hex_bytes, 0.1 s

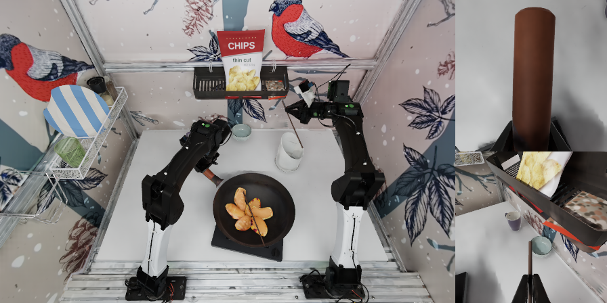R 238 552 681, -78 37 51, 55 1 84, 4. L -115 701 510, -29 94 20, 60 2 80, 31. Camera 884, -1 77 64, 100 1 0

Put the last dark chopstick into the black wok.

7D57368027596EC862FFF800800800800800800B9B
